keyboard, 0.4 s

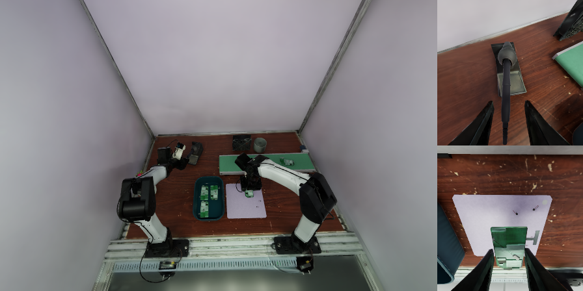R 136 811 363, -2 100 -1, 100 2 2, 44. L -241 797 559, 33 64 70, 90 0 -43, 47. Camera 898, -3 77 64, 100 3 0

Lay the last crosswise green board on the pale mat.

R> a31 f26 s17 q1 x2
